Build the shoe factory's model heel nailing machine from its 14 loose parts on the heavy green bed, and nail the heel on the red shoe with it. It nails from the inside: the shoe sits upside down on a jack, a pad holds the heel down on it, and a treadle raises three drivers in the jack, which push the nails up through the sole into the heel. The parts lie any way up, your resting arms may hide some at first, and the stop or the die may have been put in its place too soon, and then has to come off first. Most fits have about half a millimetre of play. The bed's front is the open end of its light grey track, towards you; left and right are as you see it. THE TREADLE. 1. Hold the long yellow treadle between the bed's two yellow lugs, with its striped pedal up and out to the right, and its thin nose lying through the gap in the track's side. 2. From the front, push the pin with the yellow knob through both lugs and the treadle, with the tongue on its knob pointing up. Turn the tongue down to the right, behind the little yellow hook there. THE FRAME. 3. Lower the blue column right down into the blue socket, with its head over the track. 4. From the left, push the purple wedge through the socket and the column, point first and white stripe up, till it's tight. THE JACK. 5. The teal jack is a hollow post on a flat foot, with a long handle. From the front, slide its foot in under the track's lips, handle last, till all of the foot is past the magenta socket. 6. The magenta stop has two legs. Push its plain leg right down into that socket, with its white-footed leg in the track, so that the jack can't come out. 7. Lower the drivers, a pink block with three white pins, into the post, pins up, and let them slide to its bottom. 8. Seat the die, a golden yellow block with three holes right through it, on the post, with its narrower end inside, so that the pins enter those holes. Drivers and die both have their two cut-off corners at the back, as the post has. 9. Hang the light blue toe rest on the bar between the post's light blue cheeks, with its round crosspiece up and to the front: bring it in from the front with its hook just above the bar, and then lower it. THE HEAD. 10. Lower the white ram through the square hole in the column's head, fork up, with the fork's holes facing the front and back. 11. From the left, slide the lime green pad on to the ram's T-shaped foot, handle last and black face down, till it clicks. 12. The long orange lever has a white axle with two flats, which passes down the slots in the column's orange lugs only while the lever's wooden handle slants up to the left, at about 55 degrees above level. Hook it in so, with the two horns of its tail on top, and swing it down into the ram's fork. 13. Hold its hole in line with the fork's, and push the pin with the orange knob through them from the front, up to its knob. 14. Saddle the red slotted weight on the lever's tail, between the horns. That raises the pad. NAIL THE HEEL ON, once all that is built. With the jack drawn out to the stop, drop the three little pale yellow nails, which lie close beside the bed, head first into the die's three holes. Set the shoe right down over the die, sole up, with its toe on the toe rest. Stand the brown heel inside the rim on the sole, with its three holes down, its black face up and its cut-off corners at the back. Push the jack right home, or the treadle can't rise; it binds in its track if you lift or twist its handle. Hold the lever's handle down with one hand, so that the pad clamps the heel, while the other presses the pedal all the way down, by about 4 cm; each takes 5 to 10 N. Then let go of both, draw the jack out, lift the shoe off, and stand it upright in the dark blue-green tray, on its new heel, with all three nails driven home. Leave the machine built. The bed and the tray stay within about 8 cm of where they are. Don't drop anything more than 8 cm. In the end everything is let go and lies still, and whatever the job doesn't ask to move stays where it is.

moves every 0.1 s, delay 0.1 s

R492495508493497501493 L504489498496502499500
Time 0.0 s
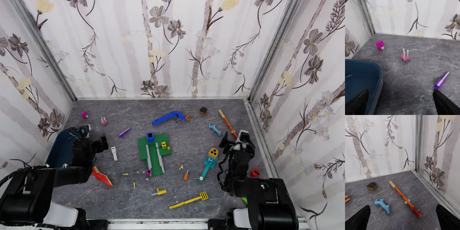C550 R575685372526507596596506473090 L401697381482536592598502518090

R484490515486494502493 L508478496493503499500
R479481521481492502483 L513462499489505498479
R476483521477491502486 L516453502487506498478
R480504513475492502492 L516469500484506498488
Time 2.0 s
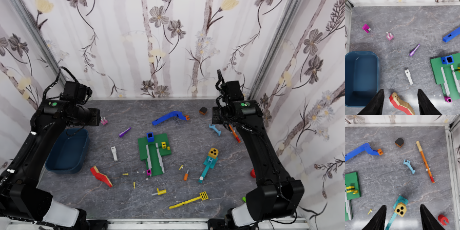C550 R551657376501583555600499500045 L415657376497586551600503500045

R497500493497500501500 L501495500
R497499496 L500496500
R497498497 L500497500
R497498498 L500498500
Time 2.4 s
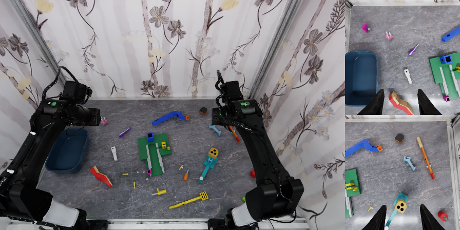C550 R551658375501585553600499500045 L415657375498586551600502500045

R498498499
hold
hold
hold
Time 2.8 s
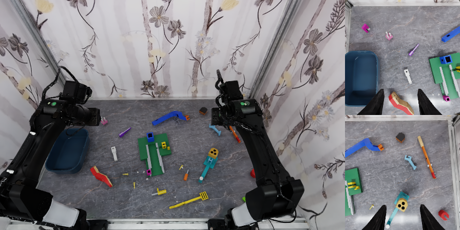C550 R550657374500585552600499500045 L415656375498586551600502500045

hold
hold
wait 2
R492505491497495498500
R483510481495490496500
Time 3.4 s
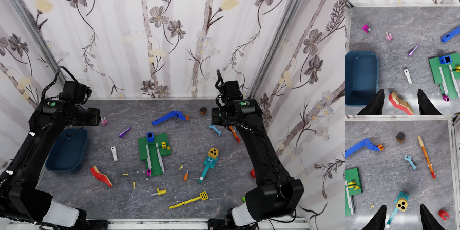C550 R550657374500585552600499501045 L415656375498585552600502500045

R473515473492484494500
R470519468490480492500
R483514474492486493500
R484513474492485492500
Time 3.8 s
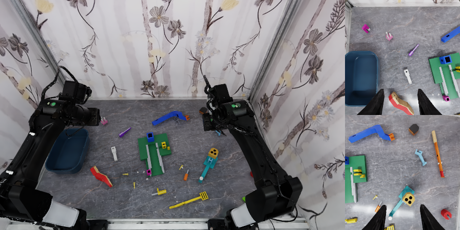C550 R540660369495589546599497516045 L415656375498585552600502500045

R482513474491483492500
R476516470490479490500
R474517470489477489500
R475518472489477488500
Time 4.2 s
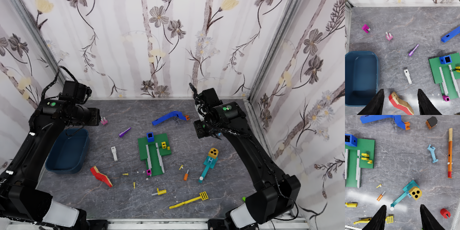C550 R532663362493592539594493534045 L415656375498585552600502500045

R476518473489477488500
R477515474490477488500
R478512474491477488500
R479512474491477487500
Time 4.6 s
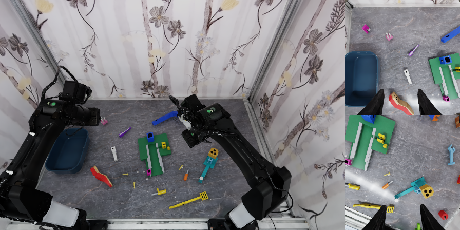C550 R521667355492596528582490557045 L415656375498585552600502500045

R480512474491477487500
R481513473491477487500
R482513473492477487500
R482513473492477486500
